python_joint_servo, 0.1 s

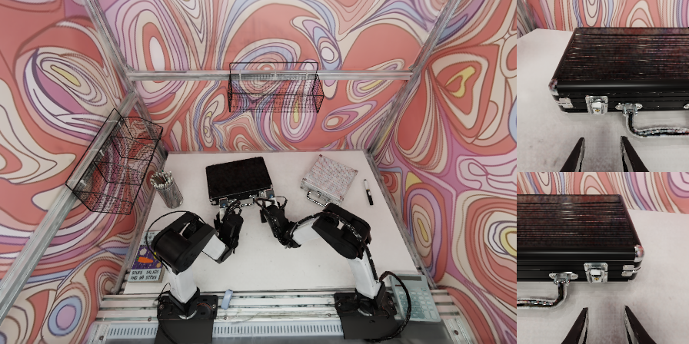R joints 49 123 54 42 34 14, 395 17 45, 91 21 -36, 23 -97 2, 34. L joints -34 104 22 52 -43 -20, 354 201 48, 91 21 -35, 22 -98 -1, 33. Camera -125 62 892, 64 -1 -77, -2 -100 0
right.servo_j([0.864, 2.141, 0.947, 0.740, 0.596, 0.247])
right.gripper.move(0.034)
left.servo_j([-0.598, 1.809, 0.388, 0.915, -0.759, -0.348])
left.gripper.move(0.033)

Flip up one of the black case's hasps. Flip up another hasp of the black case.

right.servo_j([0.868, 2.154, 0.963, 0.736, 0.596, 0.253])
right.gripper.move(0.033)
left.servo_j([-0.598, 1.810, 0.388, 0.916, -0.760, -0.348])
